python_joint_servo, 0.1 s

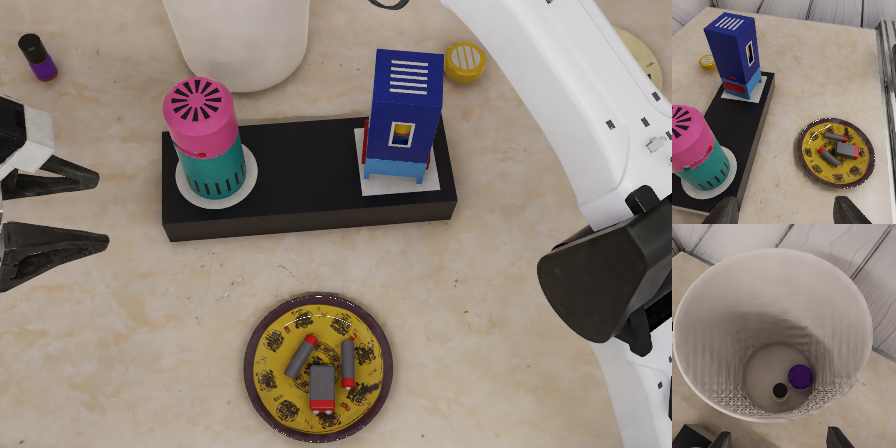R joints 34 133 148 -54 0 0, 509 31 296, 65 44 -63, 55 -83 -1, 50. L joints 4 70 60 -62 60 67, 238 178 254, 23 -86 -46, -96 -26 2, 49. Camera 3 -2 745, 41 -2 -91, -1 -100 2
right.servo_j([0.591, 2.329, 2.581, -0.937, -0.007, 0.002])
right.gripper.move(0.050)
left.servo_j([0.076, 1.214, 1.054, -1.075, 1.054, 1.163])
left.gripper.move(0.049)

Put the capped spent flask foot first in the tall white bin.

right.servo_j([0.592, 2.341, 2.609, -0.942, -0.006, 0.003])
left.gripper.move(0.050)
